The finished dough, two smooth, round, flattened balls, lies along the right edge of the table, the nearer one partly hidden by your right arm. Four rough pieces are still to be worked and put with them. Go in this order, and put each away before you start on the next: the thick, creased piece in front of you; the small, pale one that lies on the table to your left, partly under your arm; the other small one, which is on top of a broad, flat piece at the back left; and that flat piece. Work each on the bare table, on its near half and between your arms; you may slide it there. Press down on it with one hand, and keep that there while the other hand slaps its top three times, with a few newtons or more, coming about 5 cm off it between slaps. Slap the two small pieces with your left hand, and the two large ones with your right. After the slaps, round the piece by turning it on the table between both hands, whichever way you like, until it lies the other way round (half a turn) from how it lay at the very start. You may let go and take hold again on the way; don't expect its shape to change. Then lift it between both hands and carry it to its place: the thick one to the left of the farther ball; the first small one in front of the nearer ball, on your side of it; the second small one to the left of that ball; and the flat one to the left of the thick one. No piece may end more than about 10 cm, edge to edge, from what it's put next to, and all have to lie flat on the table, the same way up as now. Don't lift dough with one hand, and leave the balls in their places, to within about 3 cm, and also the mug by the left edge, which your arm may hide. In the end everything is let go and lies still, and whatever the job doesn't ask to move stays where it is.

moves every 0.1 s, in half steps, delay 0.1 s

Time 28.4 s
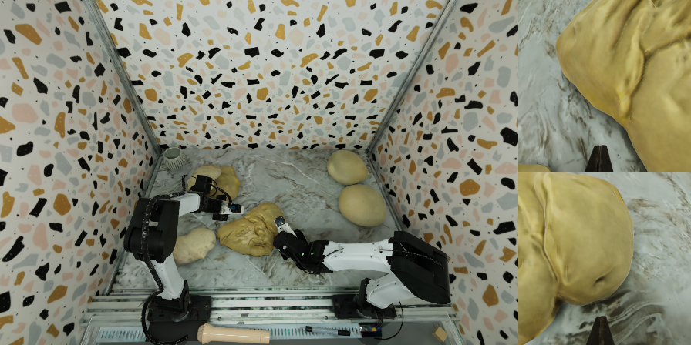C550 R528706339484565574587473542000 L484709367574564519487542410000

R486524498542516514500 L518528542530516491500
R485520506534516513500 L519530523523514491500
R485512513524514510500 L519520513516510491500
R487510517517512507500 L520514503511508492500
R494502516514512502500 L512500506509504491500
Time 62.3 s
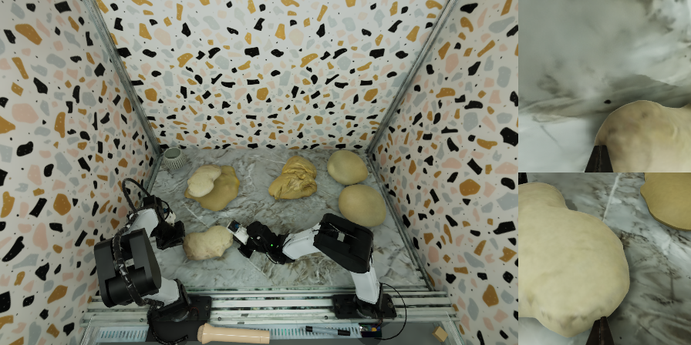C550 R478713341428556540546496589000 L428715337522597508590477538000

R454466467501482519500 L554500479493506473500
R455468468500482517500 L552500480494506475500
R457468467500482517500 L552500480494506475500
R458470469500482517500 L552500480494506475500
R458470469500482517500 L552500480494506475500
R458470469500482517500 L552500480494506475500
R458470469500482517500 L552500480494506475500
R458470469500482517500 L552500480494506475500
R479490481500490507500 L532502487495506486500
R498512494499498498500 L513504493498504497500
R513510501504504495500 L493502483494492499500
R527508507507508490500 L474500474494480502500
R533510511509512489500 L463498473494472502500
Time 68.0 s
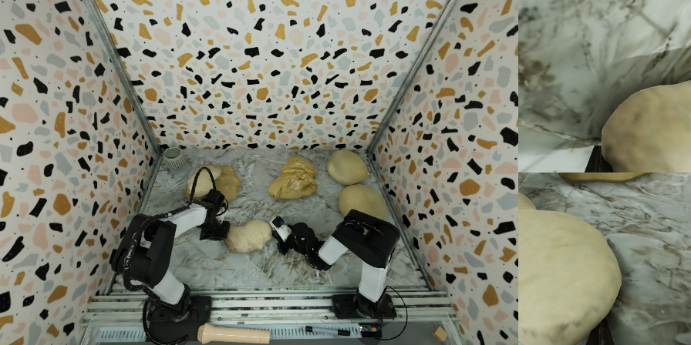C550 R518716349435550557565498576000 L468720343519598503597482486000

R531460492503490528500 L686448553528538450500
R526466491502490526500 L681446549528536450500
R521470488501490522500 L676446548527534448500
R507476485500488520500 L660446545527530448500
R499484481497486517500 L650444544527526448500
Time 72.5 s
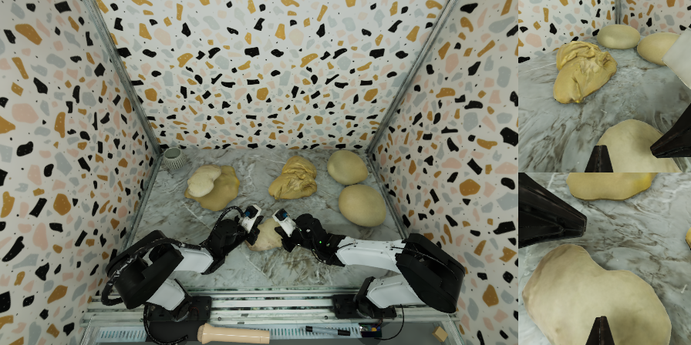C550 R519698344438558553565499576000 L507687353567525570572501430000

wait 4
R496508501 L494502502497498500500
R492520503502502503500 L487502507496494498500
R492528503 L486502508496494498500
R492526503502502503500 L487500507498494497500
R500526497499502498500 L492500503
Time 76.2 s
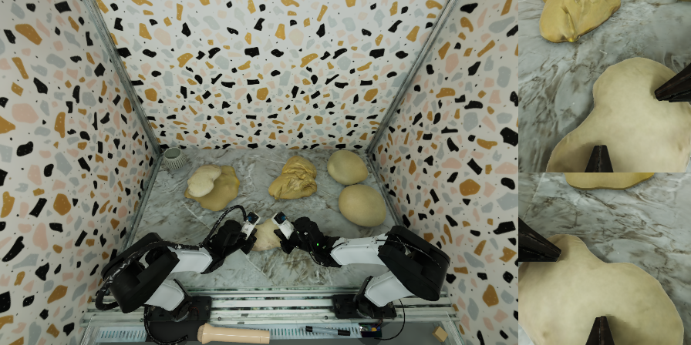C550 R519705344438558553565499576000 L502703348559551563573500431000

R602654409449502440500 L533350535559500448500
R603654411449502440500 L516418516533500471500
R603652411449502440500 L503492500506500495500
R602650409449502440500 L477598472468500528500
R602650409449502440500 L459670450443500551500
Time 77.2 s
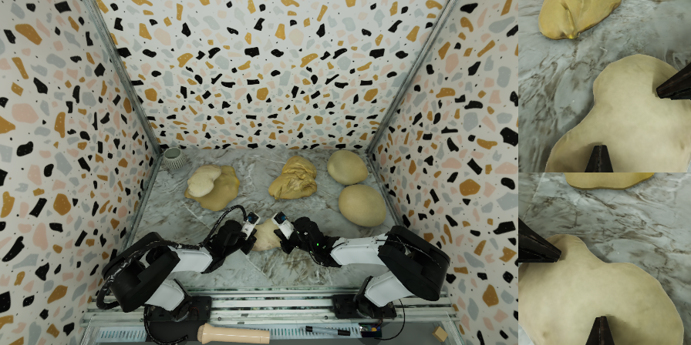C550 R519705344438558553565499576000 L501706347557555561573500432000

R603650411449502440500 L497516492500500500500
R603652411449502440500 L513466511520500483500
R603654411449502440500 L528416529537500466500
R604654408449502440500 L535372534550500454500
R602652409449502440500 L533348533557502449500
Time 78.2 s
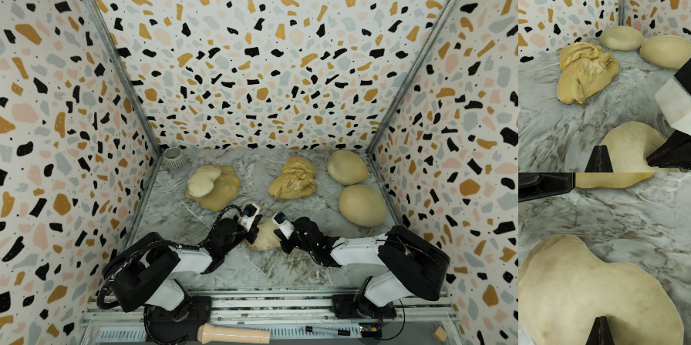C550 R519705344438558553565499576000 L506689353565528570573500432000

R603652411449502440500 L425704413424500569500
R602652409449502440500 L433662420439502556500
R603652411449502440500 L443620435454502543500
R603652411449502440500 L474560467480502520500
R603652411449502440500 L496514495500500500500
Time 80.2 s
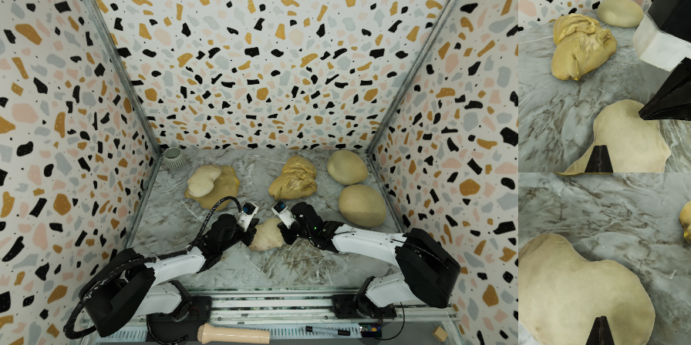C550 R523699349450573546569502572000 L503689349564543564573492432000

R536514501448510473500 L454566432426498534500
R538516502442512471500 L448578424415494536500
R544516500435514471500 L445588414408492540500
R547520508427516471500 L442592409399486541500
R550524508420520471500 L439594406393482543500
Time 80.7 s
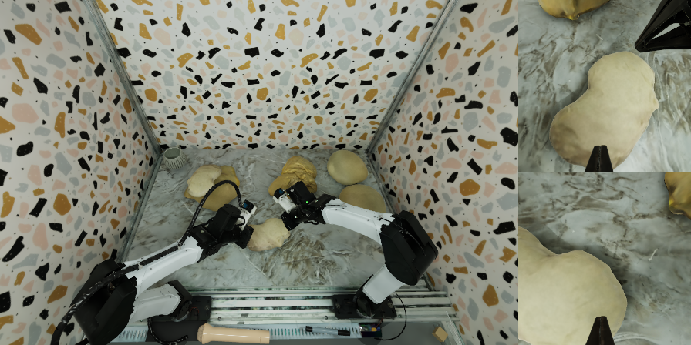C550 R528701357467591526577510564000 L497696342552574542578478441000

R542532514425520475500 L444588415400478540500
R537538513432518480500 L451580425410478536500
R522546499446512487500 L465578441429482529500
R511550492459508490500 L477576458446488521500
R500544473472500495500 L489564468466496515500
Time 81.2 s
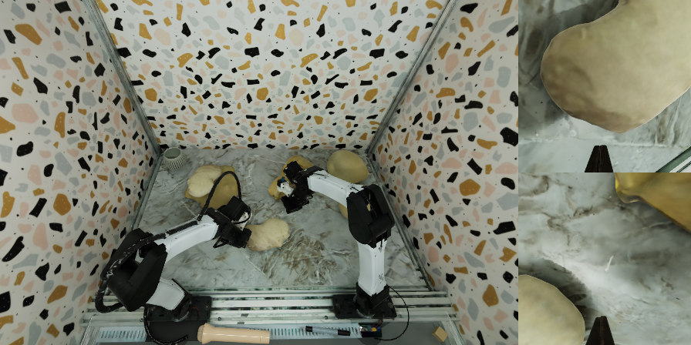C550 R534709369480598497586518548000 L490711334533594506589471465000

R491538464480496497500 L495552476478500511500
R492514469487496499500 L496530481486502508500
R496504474490496500500 L492520479487502507500
R496502474490498500500 L490516475487502507500
R497502472490498500500 L490516475487502507500
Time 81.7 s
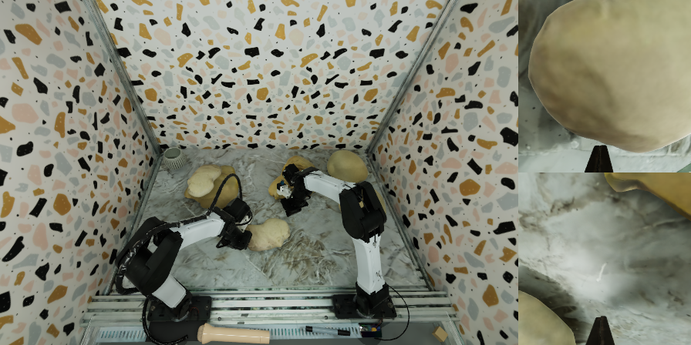C550 R535714368482598492587519546000 L490717333530595500591472468000

R497502472489498498500 L490516475487502507500
R497502472489496498500 L488516474487502507500
R496502474489498498500 L488516474487502507500
R497500475490498500500 L488516474487502507500
R499502481492498499500 L488516474487502507500
R502502489 L490514475490502507500
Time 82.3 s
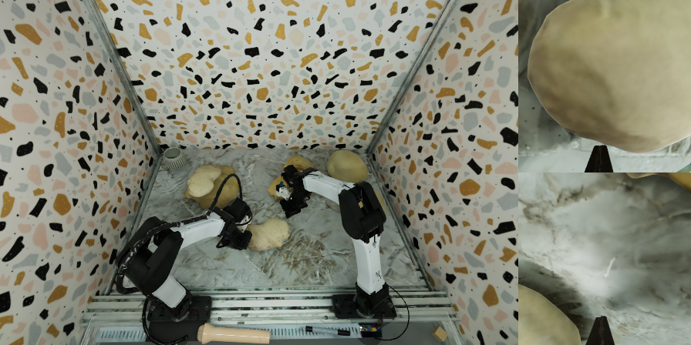C550 R534714366482598490586520547000 L490717333529596499591472469000

R503502493 L490510480492502506500
L493506487495500504500
L496506491
L497504492
L499502496
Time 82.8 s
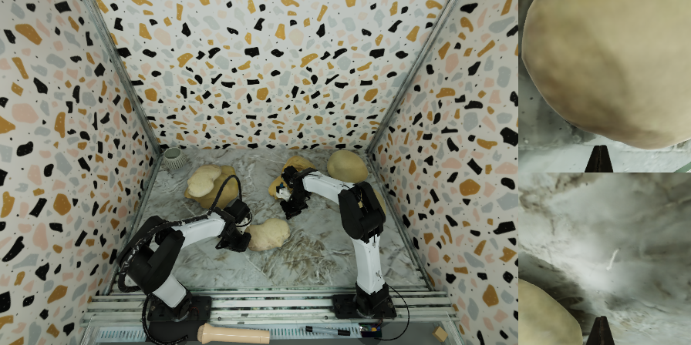C550 R534715365483598487586521546000 L488718331527596496591473470000

hold
R498498504
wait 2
R500498503
R500498503
R500498503
R500498503
R500498503
R500498503
R500498503
R500498503
R494498495500498500500 L508498511506502498500
R488498484497496500500 L518498522512504496500
R487498475496494498500 L523498525519506499500
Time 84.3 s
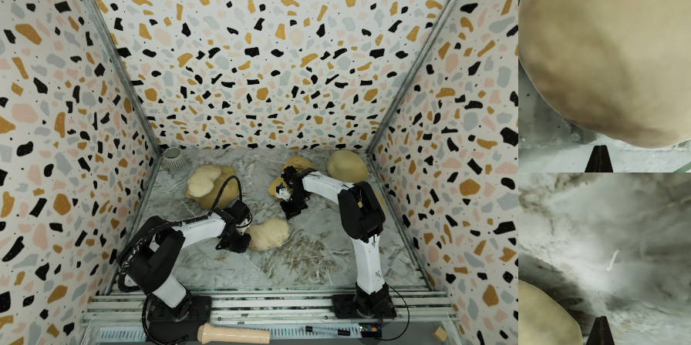C550 R534715365483598487586521546000 L488719330527596495591473470000

R488498469495494496500 L523500528524506502500
R489498471493494497500 L523498528522506504500
R492498471492496499500 L521496529521504502500
R488498469490496503500 L535484541524504492500
R479498461485496506500 L549472554527502483500
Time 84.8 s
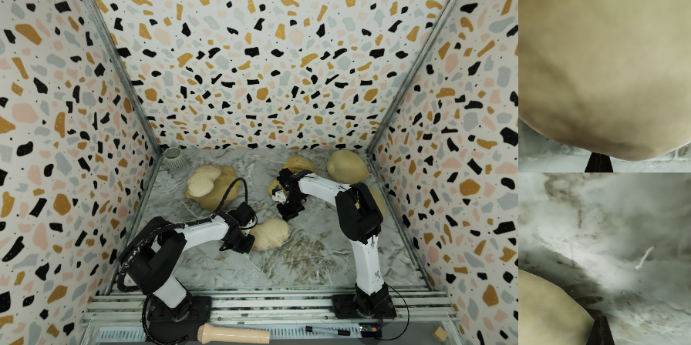C550 R531715361485598485584521550000 L491719331524597502590478463000

R467496450481496511500 L568456570533502471500
R457492440476494518500 L585440584539504462500
R458492442476494518500 L585440584538504460500
R459492443477494516500 L584440582536504461500
R459492443477494516500 L584440582537502463500
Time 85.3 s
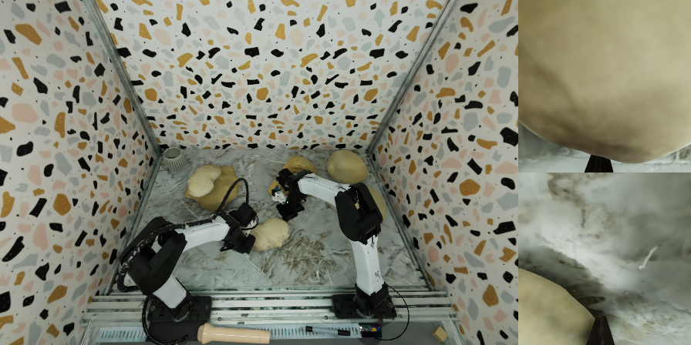C550 R531715361485598485584521550000 L492719332524597503590479462000

R459492443477496516500 L581440582537502463500
R459492443477496516500 L581440582537502463500
R460492445477496516500 L581440582537504463500
R460492445477496516500 L581440582536504461500
R459492443477496516500 L583440581536502461500
R459494433472492515500 L582436594542504462500
R459494423467488516500 L580432605547504463500
R457486427474492519500 L572440603543504467500
R455480431481498521500 L561452599535504470500
R458480432488502524500 L560454600531506471500
R460482430493506525500 L555456601525508472500
R457478430500508527500 L551460609520508473500
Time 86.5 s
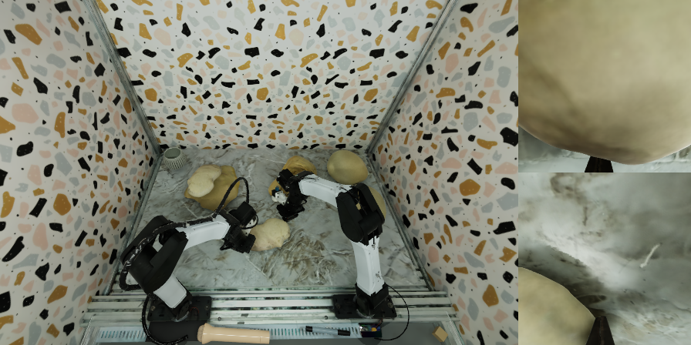C550 R531715360483598487584521550000 L492719332524597500589478461000

R452476431505510531500 L548462614518508474500
R447470430512510533500 L547468619517508476500
R438464431517510537500 L549472623514510475500
R426458438523506538500 L557474619510514476500
R412450450529502541500 L565478614508518474500
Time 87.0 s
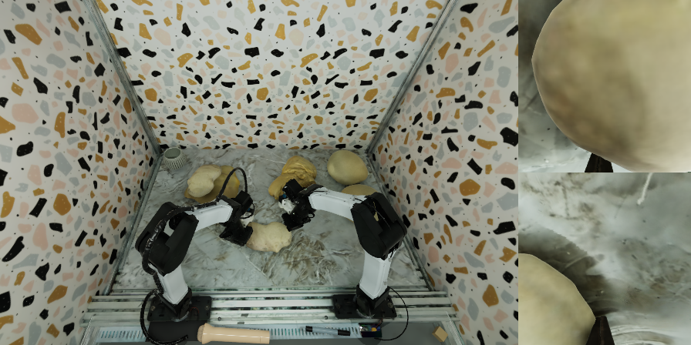C550 R535715351482598499589517543000 L488719337520597486590476463000

R397444463536498543500 L573478605507522473500
R386438476541496547500 L579480593506528474500
R373432488543496550500 L589482576501532474500
R365426501549496554500 L595484557496534474500
R366426513547498552500 L592486528488536479500
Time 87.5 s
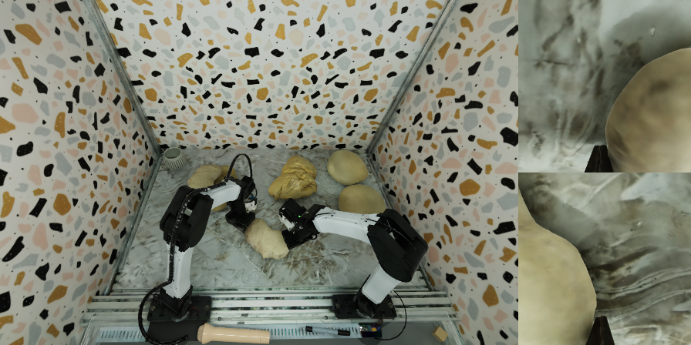C550 R534715336485599509589509544000 L489720352513597478588478457000

R370428522549500551500 L583486499478536484500
R366432533547502545500 L583486485476538488500
R360438539548504542500 L579486473474538492500
R361440543548506542500 L574486459471536494500
R364442551546510540500 L566486445466536497500
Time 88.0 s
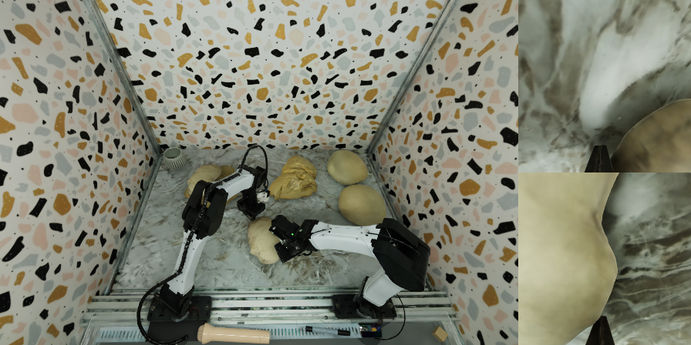C550 R527714327487598518587502549000 L499720363508597476578479441000

R370444559544512540500 L556486435463532500500
R387448555540514535500 L543488430461530504500
R411454554535514529500 L527490431462524505500
R431460552532516524500 L513492436464520509500
R447468546527514520500 L501494443470514509500
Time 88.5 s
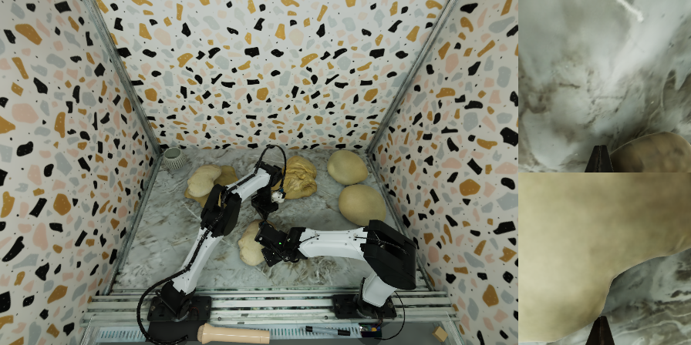C550 R515713326482594528586501550000 L511720363504595471566475429000

R456472542524512517500 L494494447473512510500
R476482508508504511500 L485496493490506507500
R495492472495498506500 L480500537507502503500
R509496447487490502500 L484496571520498498500
R521498426480484497500 L490492596534498493500
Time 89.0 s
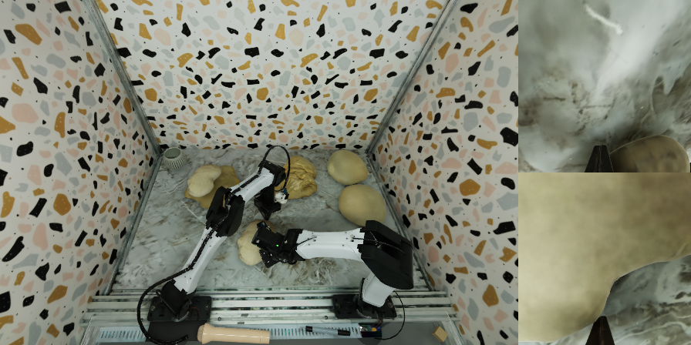C550 R513713325483594529586500550000 L512720363502595469563475427000

R526474444485476496500 L485468582535496490500
R526450471489470495500 L480446554529498489500
R528438497489448495500 L473416510522500486500
R531432512488428494500 L473382487522502479500
R532436538488412504500 L464368467520500476500
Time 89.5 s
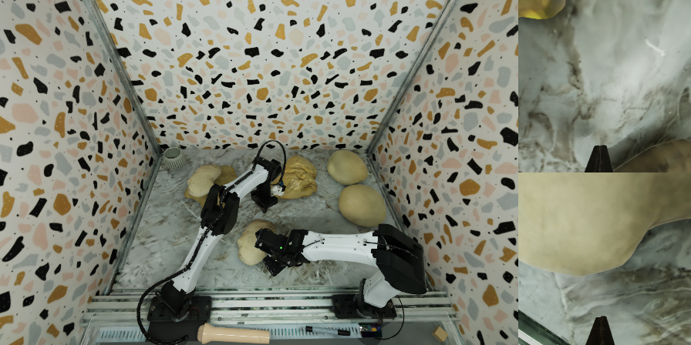C550 R516708317483597514574504567000 L509716371506598481565482426000

R536444546488402511500 L457374457516496474500
R534452557495398524500 L449404446511490475500
R527456562499398536500 L448428441507486475500
R521454571507400551500 L451450439511484475500
R516452580513404562500 L457462444516482474500
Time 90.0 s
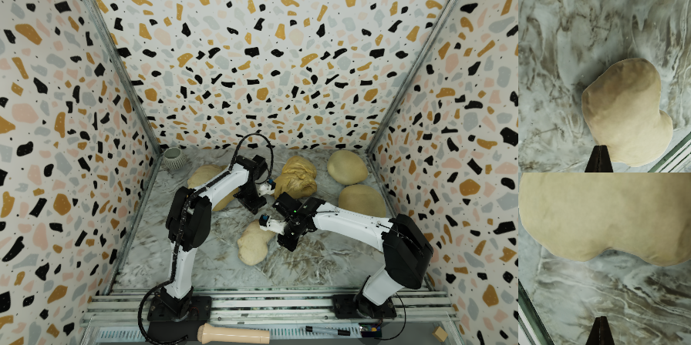C550 R523699333470595497532513594000 L499698357518597487566478428000

R513456597518414576500 L470486435532488479500
R510458609519424588500 L484504430544496483500
R503482604518436593500 L501524433553510489500
R497502588518446593500 L517532446559520492500
R491528556517456582500 L525536470557524493500
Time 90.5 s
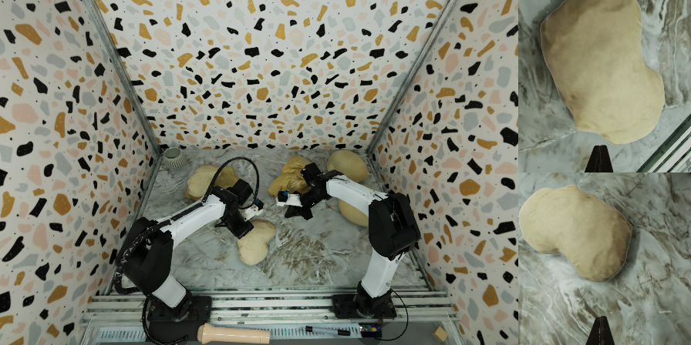C550 R529696359435575486488508599000 L491700336524597501564484425000

R486538539517466572500 L524538482550524494500
R483536517512478551500 L522536499536516496500
R483530507506486535500 L517536507523510498500
R488510497500494520500 L516514518516504496500
R494498492495498511500 L512500521511500495500
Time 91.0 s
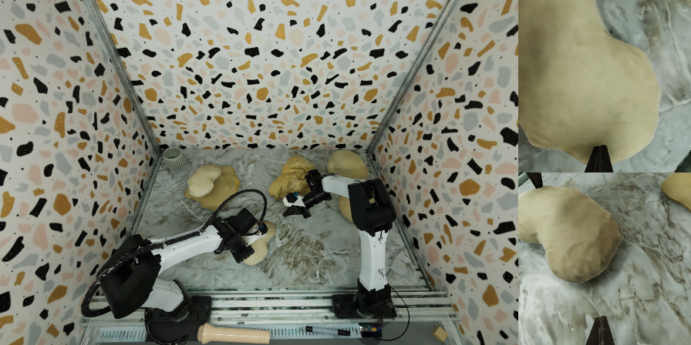C550 R528707365419554476470498595000 L492710326524596513553498415000

R497490492493500507500 L513498518508500494500
R497490492493502507500 L513498518508500494500
R498490494493502507500 L511498519508500494500
R500492493492502506500 L511498519508500494500
R500492493492502506500 L511498519508500494500
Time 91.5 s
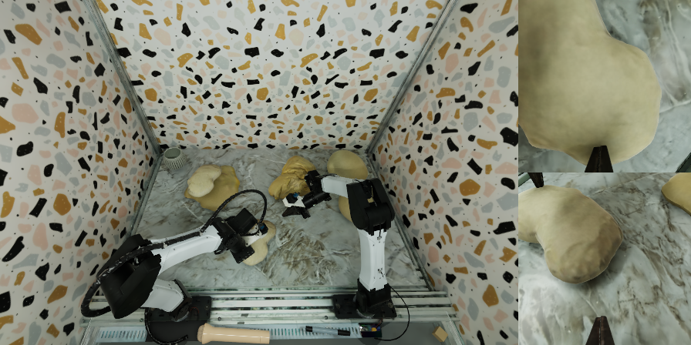C550 R527708365419553476469496595000 L492710326524596513553498415000

R499492491492502506500 L513498518508500494500
R499494491494502505500 L513498518508500494500
R501496492494502502500 L513498518508500494500
R503498493 L511498519508500494500
R503500493 L511498519508500494500
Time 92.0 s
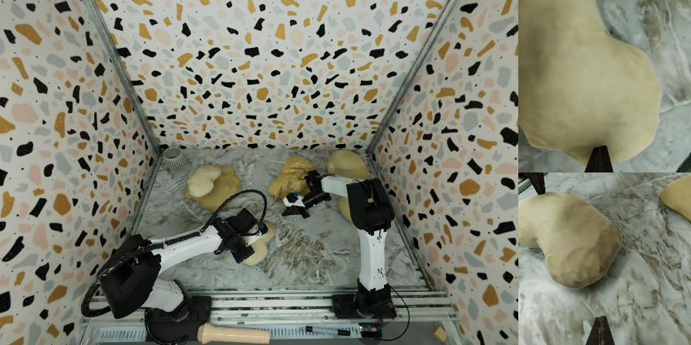C550 R527706365417550475469496595000 L492710326524596513553498415000

R503502493 L513498518508500494500
R502502496 L513498518508502494500
L513498518508500494500
L513498518508500494500
L513498518508500494500
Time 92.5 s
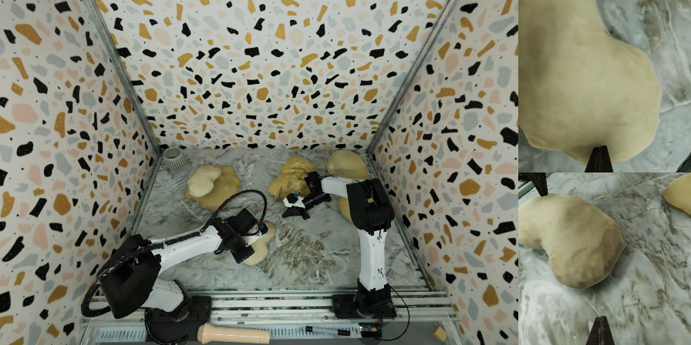C550 R527707363417550474470499595000 L492710326524596513553498415000

L511498519508500494500
L511498519508500494500
L513498518508500494500
L513498518508502494500
L513498518508502494500
L513498518508500494500
L513498518508502494500
L513498518508502494500
L513498518508500494500
L513498518508502494500
R498474504502502499540 L508474511506502495540
R495450504502504499540 L502452506505504496540
R487456499503508498540 L485460496502508499540
R478472494506512495540 L469470485498512501540
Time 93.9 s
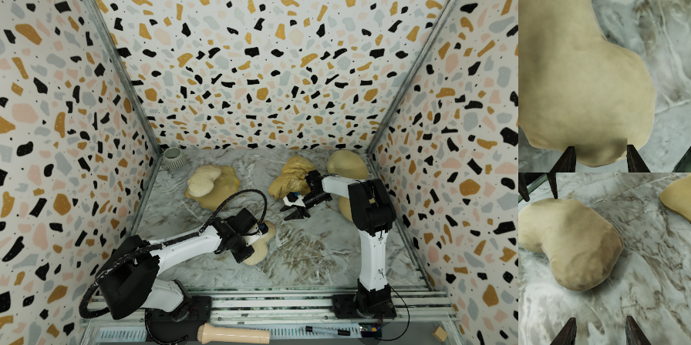C550 R527704364417550476471498596043 L493709326526596514552498415043

R472496485505516496535 L456482480498516501536
R463510483506518495516 L449494480500520500517
R464516484509520499500 L447506481502520499500
R465512489510520500500 L453508487504518495500
R471512494511518502500 L466508490504516495500
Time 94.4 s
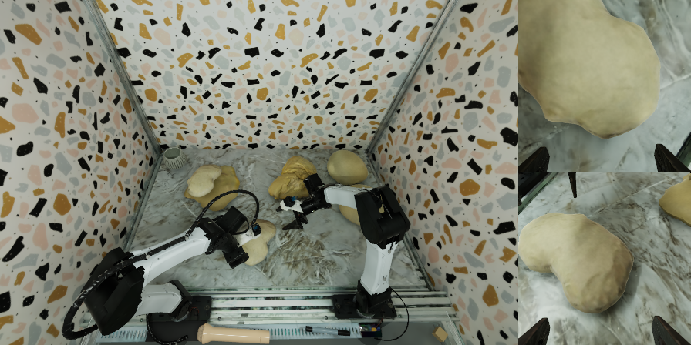C550 R523703356416551483480500598082 L486707325528595514546499411082

R473512500510514503500 L475506496505512494500
R478528504508508501500 L488516497503510498500
R481542504504504499500 L493528497500508500500
R487530509 L498518497
R492522513 L498508497498504501500
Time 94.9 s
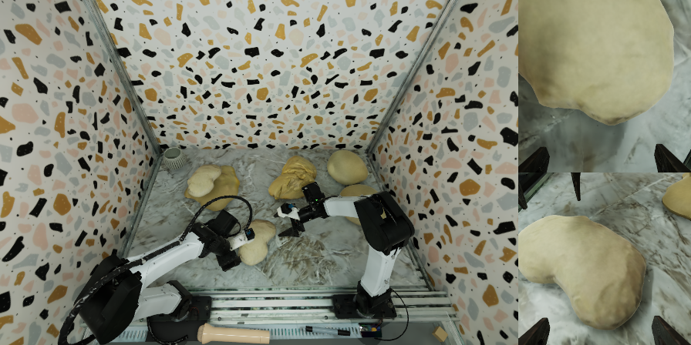C550 R520706352414549487485500599082 L481712324528595513542500409082

R495518511
R495518511 L499496498
R495518511 L499496498
R495518511 L499496498
R495518511 L499496498
R495518511 L499496498
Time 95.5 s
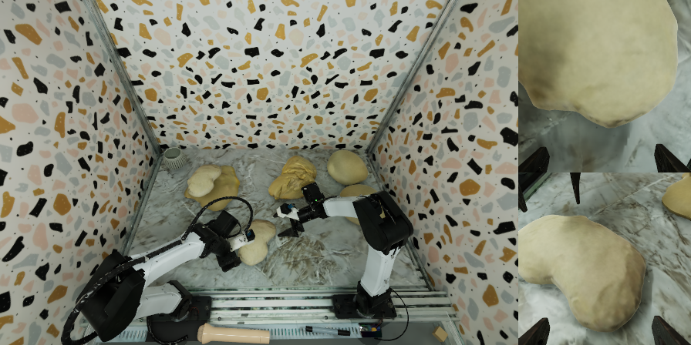C550 R520706352414549487485499599082 L481712324528595513541500409082

R497516510 L499496498
R496510508 L499496498
R496502508 L499496498
R495498506 L500496500
R497498502 L500496500
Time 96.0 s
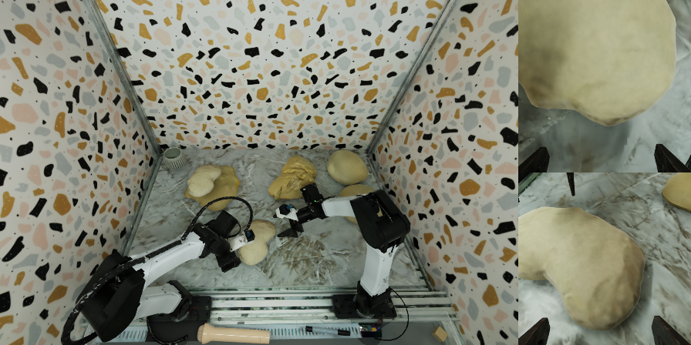C550 R520709353415551488486499599082 L481712323528595512541500409082

hold
hold
hold
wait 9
R500504500501494504500 L504506502499502498500
R500508503502490506500 L504514502499508498500
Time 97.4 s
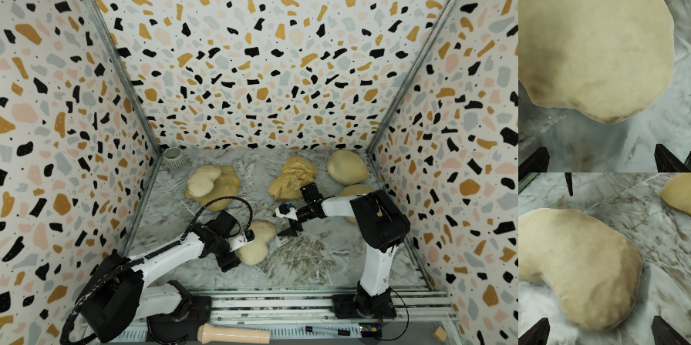C550 R519708354415551489486498599082 L481712323528595512541500409082

R497516507503490508500 L503520500499508498500
R497516512506490508500 L503526500500508500500
R497518507506492508500 L499530496498506501500
R499522508503494508500 L494536492497506502500
R500520507502496506500 L492536489495504504500
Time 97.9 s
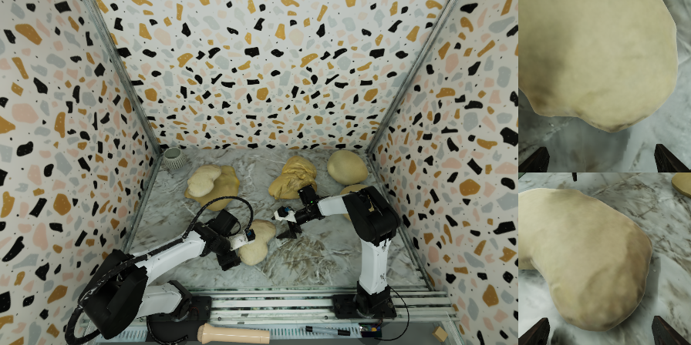C550 R519715354416552485482499598082 L482713325530595512538500407082

R500516510501498504500 L490532490
R487516502498500497500 L515524507501500502500
R474520494496502491500 L537520520506498498500
R474522492498504487500 L537530517503498500500
R476526488497504485500 L532532514502496503500
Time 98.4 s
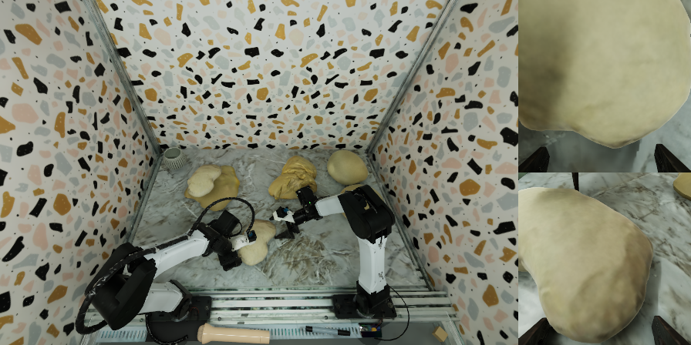C550 R516716354414549483480498598082 L483717325530595511536499407082

R483522487496502488500 L523524515
R484520482496500488500 L519516513502496503500
R484516467491496491500 L537494530511500492500
R480512455486492495500 L551478547520502483500
R480508438480488500500 L572456569533502471500
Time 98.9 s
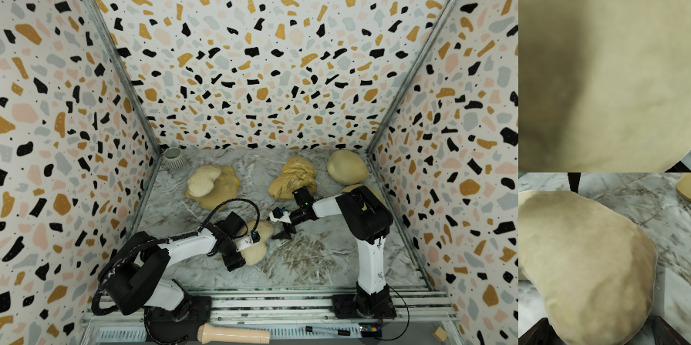C550 R514716354415550484480498598082 L484721326526596509538499408082

R477506420474484502500 L593434591544502461500
R481506425474484502500 L592436589544504461500
R485504435476486500500 L592436587541504461500
R485504435476486500500 L592436587541504461500
R486504436476486500500 L592436587541504461500
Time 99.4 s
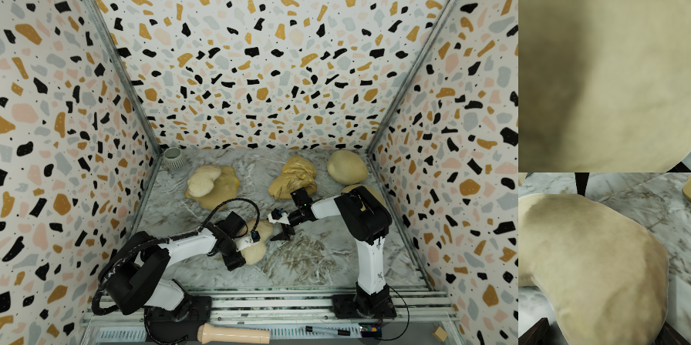C550 R512716352415549482478498598083 L484721326525596510539500408082

R486504436476488500500 L592436587541504461500
R486506436476488500500 L591436585541504461500
R487506438476488500500 L591436585541504461500
R489506437476488500500 L591436585541504461500
R481494430474484504495 L600416605552504455495
R477482423470482509495 L611396622561504451495
R477478428476486508495 L602398621561510451495
R477474430480490507509 L597402620561516451495
R477472428480494507500 L590406618561522451495
R476472429482498506500 L585412614560528449495
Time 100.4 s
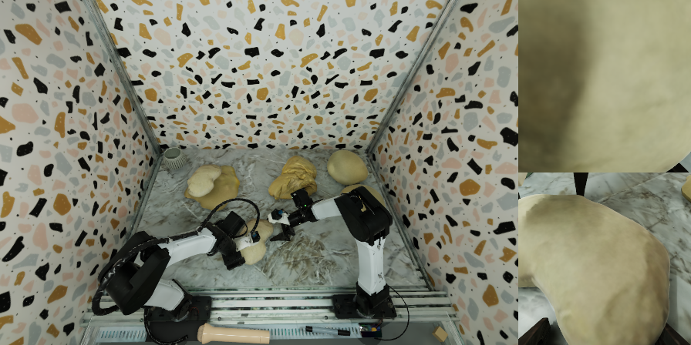C550 R512716352414549484480498598082 L484721327525596510536500407078

R476470429484498504500 L582418611557532449495
R476470429485500506500 L583426608554536449495
R476470426486500505500 L584426607553536447495
R476468429487498507500 L585428604553538447495
R474466430487498507500 L586426606552538445495
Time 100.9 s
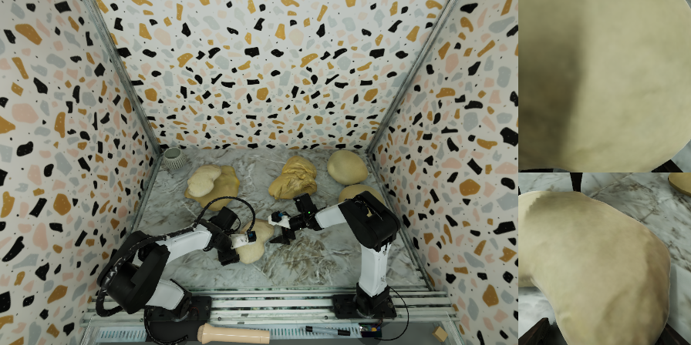C550 R514716350415553495494499600082 L482720329532594508523500403072

R474466433489498508500 L586422608552538445495
R472466434490498510500 L583426605550538447500
R470464438491498509500 L580430600547538449500
R467462440493498510500 L577434597545538450500
R466460443494498512500 L577436593543538450500
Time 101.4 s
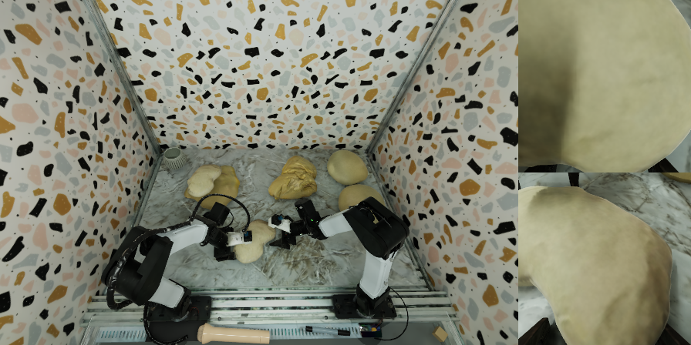C550 R515716347418557506507500600082 L481720330540591503509499400068

R463458445495498514500 L573438588541536448500
R463456448497498512500 L571442585539536448500
R459452450498498514500 L569444578536536447500
R457450454499500516500 L568446574533536449500
R456446456500500517500 L568450570530534449500
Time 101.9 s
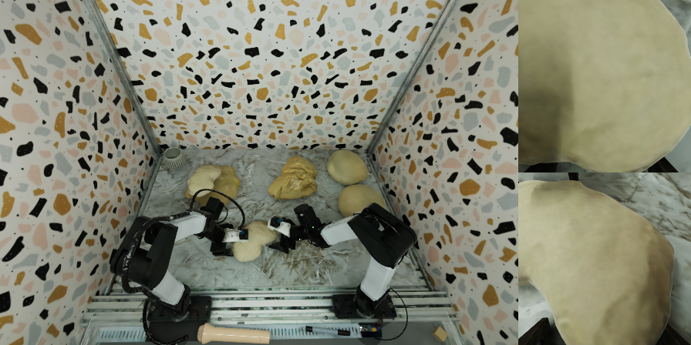C550 R516716344423562516521501598082 L480720333548588496494499400068

R454444460501500519500 L566452564527532448500
R450440462502500520500 L565454559524532448500
R448436466504500522500 L564456555521530448500
R445434468504502522500 L563456550519530447500
R443432469505502524500 L563458546516528447500
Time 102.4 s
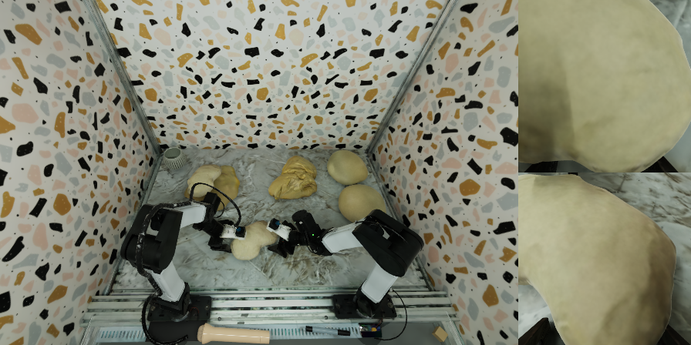C550 R516716342429565526535501594082 L479720336553584488479499402068

R443430472505502524500 L564460540511528447500
R443428472503504525500 L563462536509526447500
R440424474504502526500 L563462533504524448500
R435418478507500530500 L563464529503520449500
R430412482511496532500 L562466524499514451500
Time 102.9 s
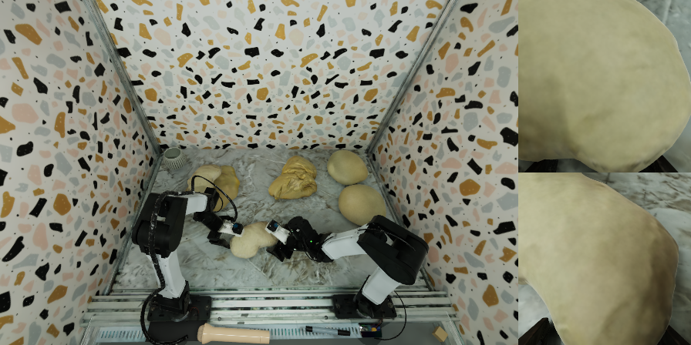C550 R517716340437569535549501587082 L479720339556580478464500407068

R425406485513490535500 L562468522499508454500
R420394496519486540500 L560468508494502457500
R419382507524484544500 L560468498489498461500
R419382507524482544500 L559468497490496463500
R419382507524482544500 L560470498492494461500
